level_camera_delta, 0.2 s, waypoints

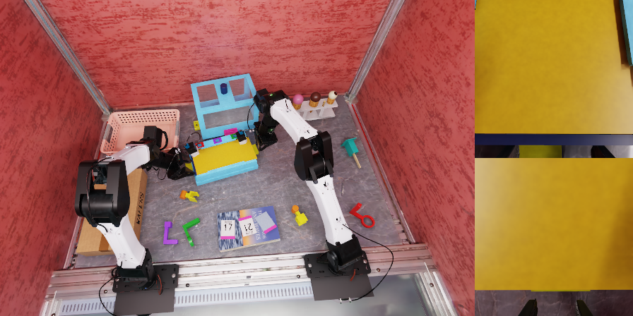R 72 846 582, -20 98 -7, -28 1 96, 26. L -203 843 481, 61 77 19, 30 0 -95, 50. Camera 887, -2 85 53, 100 2 0

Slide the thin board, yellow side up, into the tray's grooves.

R491483497502497504501 L500501500500501499499
